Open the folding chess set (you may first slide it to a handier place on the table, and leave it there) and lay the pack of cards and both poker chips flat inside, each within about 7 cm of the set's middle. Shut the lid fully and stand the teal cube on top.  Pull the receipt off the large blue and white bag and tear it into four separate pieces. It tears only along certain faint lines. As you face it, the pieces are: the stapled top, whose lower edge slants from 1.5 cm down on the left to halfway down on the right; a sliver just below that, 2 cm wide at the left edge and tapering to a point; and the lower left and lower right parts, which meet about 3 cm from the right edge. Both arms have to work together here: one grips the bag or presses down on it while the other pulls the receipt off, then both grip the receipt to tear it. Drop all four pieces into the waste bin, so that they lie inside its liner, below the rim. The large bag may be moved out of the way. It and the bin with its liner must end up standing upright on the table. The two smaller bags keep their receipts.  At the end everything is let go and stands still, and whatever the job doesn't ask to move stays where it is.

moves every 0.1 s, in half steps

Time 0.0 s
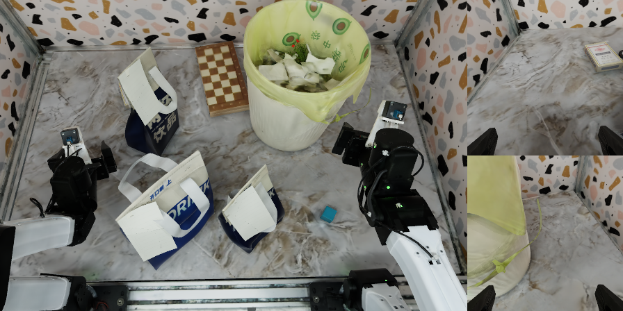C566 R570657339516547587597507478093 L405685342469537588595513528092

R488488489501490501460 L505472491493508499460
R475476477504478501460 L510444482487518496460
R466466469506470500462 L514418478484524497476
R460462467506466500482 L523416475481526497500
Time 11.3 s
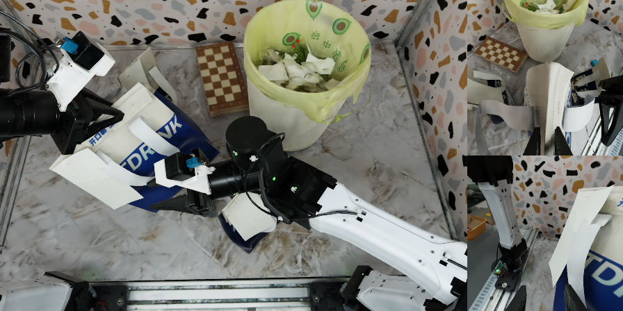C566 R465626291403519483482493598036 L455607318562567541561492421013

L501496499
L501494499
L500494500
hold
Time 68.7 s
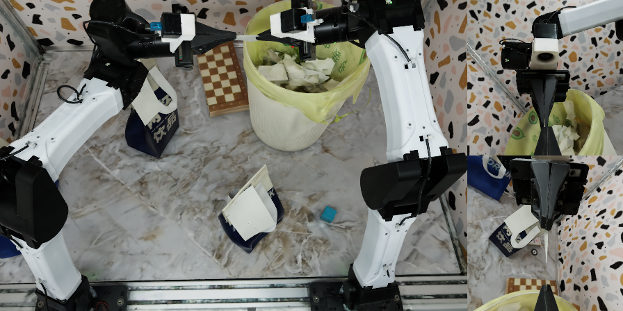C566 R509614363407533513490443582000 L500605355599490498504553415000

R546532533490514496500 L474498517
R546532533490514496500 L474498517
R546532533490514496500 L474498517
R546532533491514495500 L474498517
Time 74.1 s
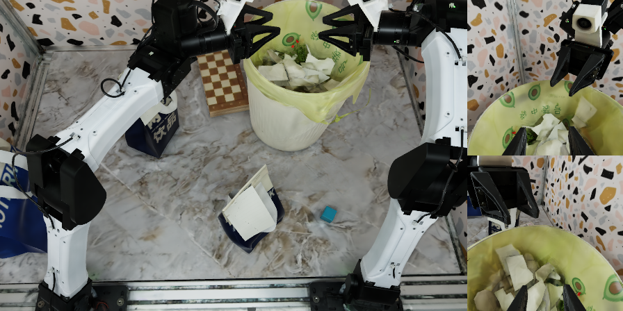C566 R541620375410529532530487595034 L519616374595505530530499405038

hold
hold
hold
L499496499
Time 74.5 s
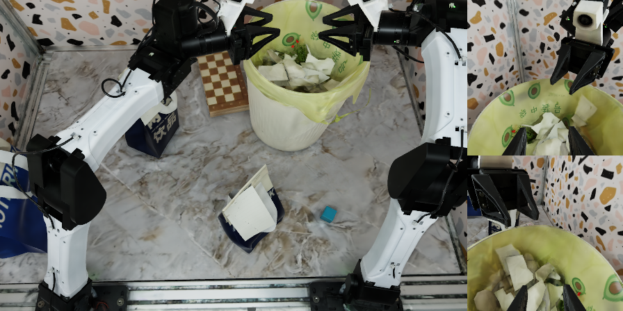C566 R541620375410529532530487595034 L519617374595505530530498405038

L499496499
L499496499
R499490480494508495500 L472496486503496505500
R496480459487514491500 L445496472505494512500
R494470441484520488500 L426486460509490516500
R494468435484524485500 L411470458519488517500
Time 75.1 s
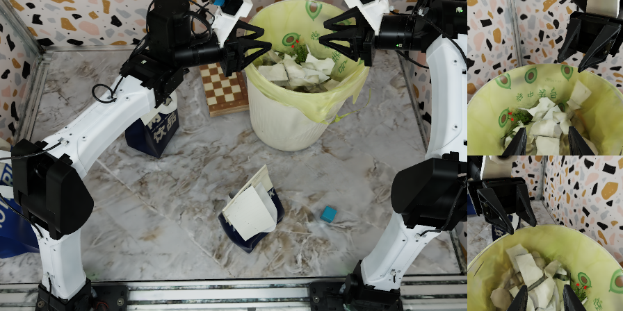C566 R540616368413535536534488593034 L513622369594512532532498405038

R495484434479528487500 L406472459524484518500
R498500445478530488500 L411494461521484521500
R501510448478532488500 L425530470520484526500
R503512452478534488500 L436554478519484527500
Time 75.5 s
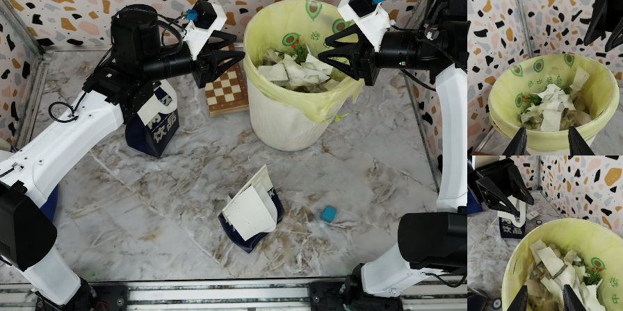C566 R538613354421544542545494589034 L501621362590518540539510408038

R503510454481534488500 L442566483517484529500
R503510452482534490500 L456570493519484527500
R504512450484536488500 L463566499521484527500
R504516450482536490500 L469562505524484527500
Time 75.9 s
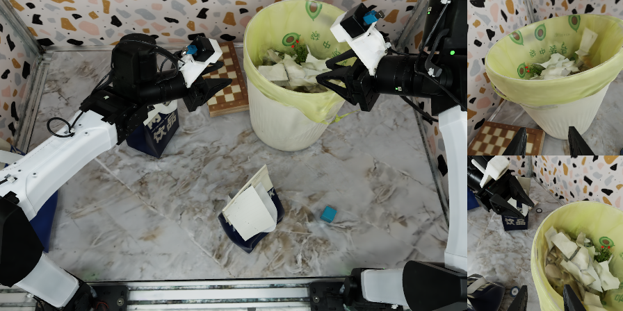C566 R537613342431553549556497583034 L495637359583530547543518412038

R506516449484538491500 L479560511526484525500
R505520446484540491500 L485558516527486524500
R507522447483540492500 L494554516525488523500
R510522444483542492500 L498558523523490523500
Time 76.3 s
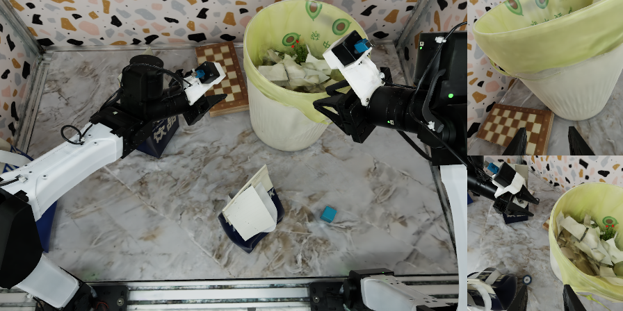C566 R535614329441559555567498574034 L492649360576536554545530416038

R512526441483544492500 L500570530520490523500
R514530440481544491500 L502582534517490523500
R517524469486536495500 L501596538513490525500
R520518499489528498500 L504594541511490523500
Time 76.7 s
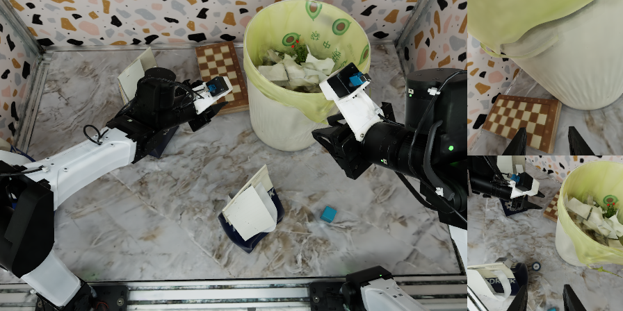C566 R534615317450563559575498566034 L492660363570541559545539420038

R517520523491520498500 L504584544511492523500
R510518525493514499500 L503580548511492521500
R506514524494510500500 L503576551511492521500
R504512522496508502500 L505564555512494516500
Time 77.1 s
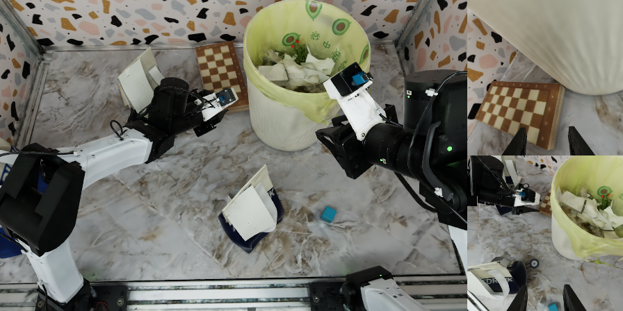C566 R536617318455566560579499561034 L492677369561549563544545422038

R502508518497506500500 L507536546512496511500
R501502514 L507520544512496508500
R499494510 L504514541512498505500
R499492507 L504516541509498505500
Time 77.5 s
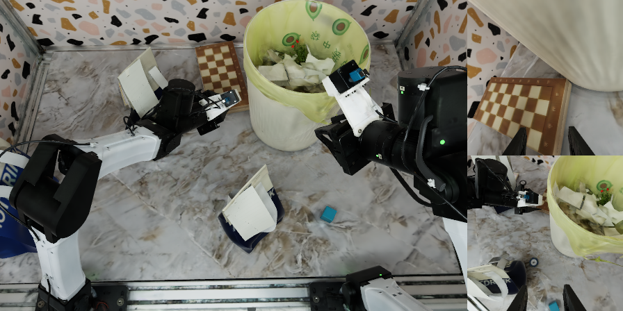C566 R536619319456567560581500559034 L492683373558549565543549424038

R499492504 L502524534506498505500
R499494501 L503522530506498505500
L502516528506498505500
L502512528506498505500
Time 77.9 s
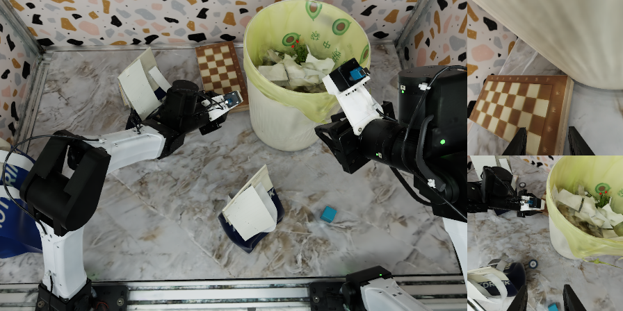C566 R536618320456567560581500559034 L493687376556551566542551425038

L502510528506498503500
L500514527
L499516526504500504500
L497512521
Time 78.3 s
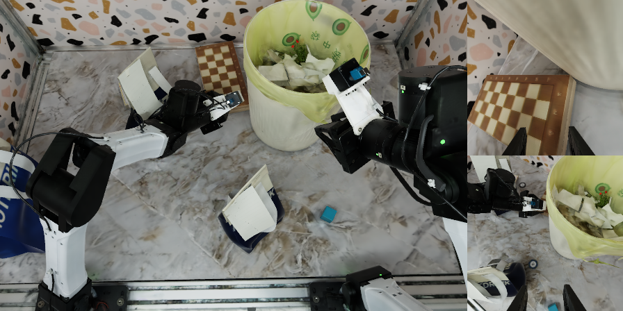C566 R536618320456567560581500559034 L493689377555551566542551425038

L498504520
L497500519
L497500519
L495502517
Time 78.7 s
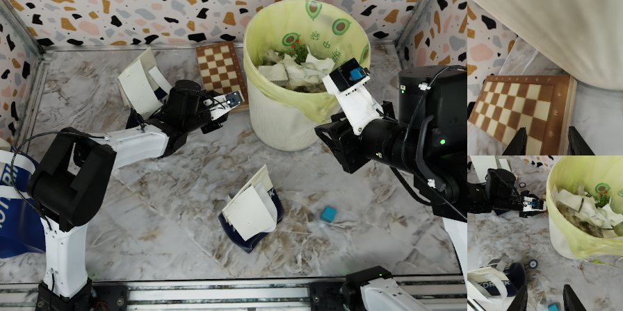C566 R536618320456567560581500559034 L493689377555551566542552425038

L495502517
L495504514
L498504509
hold
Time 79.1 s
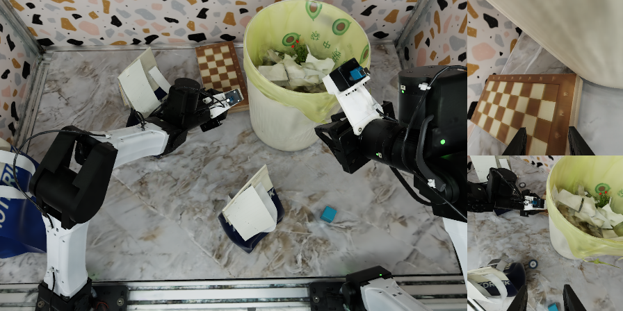C566 R536618320456567560581500559034 L492689379555550567541553426038

hold
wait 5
L501520499
L500538497499500501500
L500558494
